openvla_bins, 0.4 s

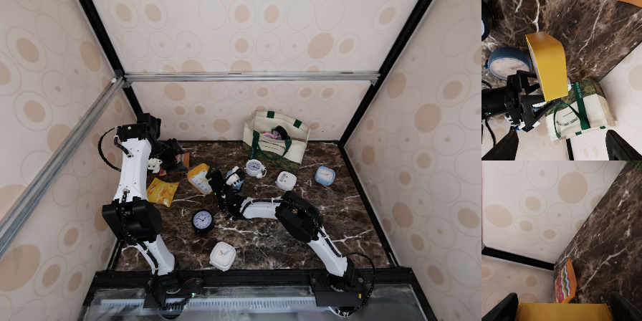R -107 53 910, -26 -64 73, 43 60 68, 83. L -229 1 785, 42 29 86, -34 -83 44, 77. Camera 882, 1 -64 -77

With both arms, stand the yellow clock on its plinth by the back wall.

128 128 128 129 129 128 117 128 128 128 128 128 128 211
